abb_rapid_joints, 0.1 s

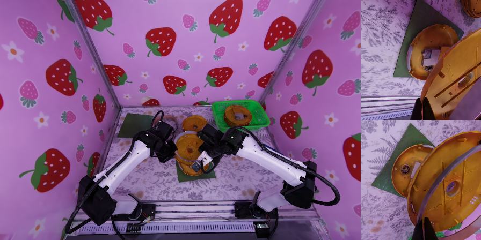R joints 55 87 87 -71 2 -82, 207 -43 211, 23 24 -94, 66 67 33, 3. L joints -33 77 68 -60 15 -65, 227 107 174, 14 -41 -90, 46 -78 43, 2. Camera -118 77 874, 64 -1 -77, -1 -100 0
T_ROB_R: MoveAbsJ [54.6,87.3,87.3,-71.3,2.3,-82.5], vmax, fine, tool0;
T_ROB_R: g_MoveTo 2.9;
T_ROB_L: MoveAbsJ [-32.5,77.3,68.5,-60.3,14.9,-65.3], vmax, fine, tool0;
T_ROB_L: g_MoveTo 2.4;

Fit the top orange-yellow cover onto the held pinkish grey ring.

T_ROB_R: MoveAbsJ [56.5,88.6,88.3,-72.1,4.4,-81.2], vmax, fine, tool0;
T_ROB_R: g_MoveTo 1.3;
T_ROB_L: g_MoveTo 0.0;
